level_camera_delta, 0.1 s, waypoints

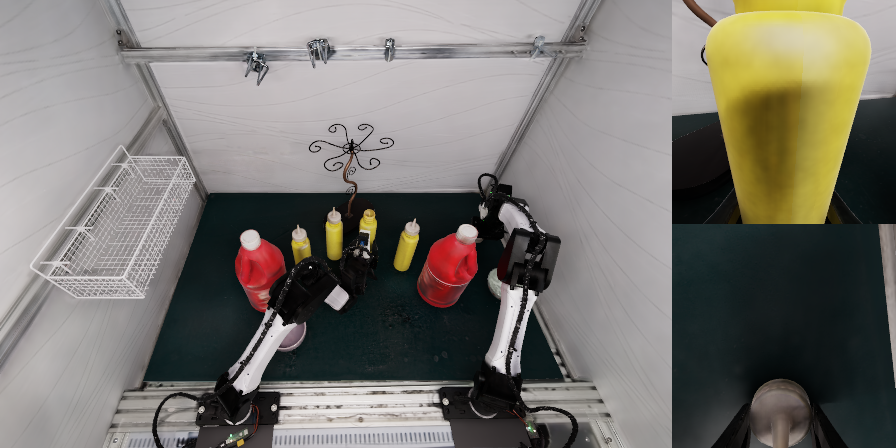R 516 862 668, 6 95 29, 98 0 -20, 42. L 98 801 605, 26 0 97, 97 -1 -26, 48. Camera 880, 0 76 64, 100 0 0

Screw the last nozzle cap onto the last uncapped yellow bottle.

R497478490501500500497 L502486499500500501496
